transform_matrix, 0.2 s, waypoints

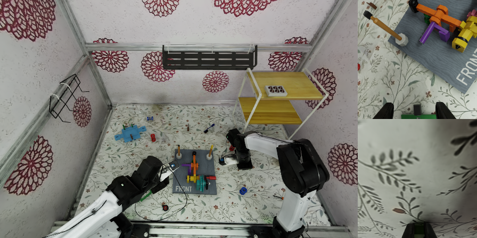R 302 -246 14, -2 -29 -96, 100 -4 -1, 13. L 210 154 139, 56 -34 -75, -78 -52 -35, 43. Camera -74 76 833, 65 2 -76, 2 -100 -1
right matrix: 0.034 0.999 -0.019 0.302 0.957 -0.038 -0.289 -0.246 -0.289 -0.008 -0.957 0.014; gripper: 0.013
left matrix: 0.274 -0.780 0.562 0.210 -0.785 -0.519 -0.339 0.154 0.556 -0.348 -0.754 0.139; gripper: 0.043

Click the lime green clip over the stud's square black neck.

right matrix: 0.039 0.999 -0.033 0.294 0.979 -0.045 -0.201 -0.236 -0.202 -0.024 -0.979 0.042; gripper: 0.000
left matrix: 0.271 -0.781 0.563 0.210 -0.784 -0.518 -0.342 0.154 0.559 -0.349 -0.752 0.139
